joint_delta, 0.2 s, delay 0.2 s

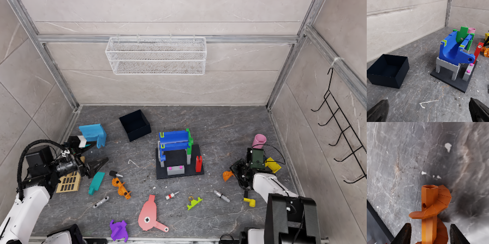R joints -7 78 30 -10 -11 49, 303 -310 42, 53 12 -84, -65 -57 -50, 45. L joints 19 58 32 -9 63 31, 288 247 217, 65 -72 -24, -74 -67 0, 94. Camera -115 -77 873, 65 1 -76, 1 -100 0

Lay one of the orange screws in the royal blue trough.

R506524498525502504499
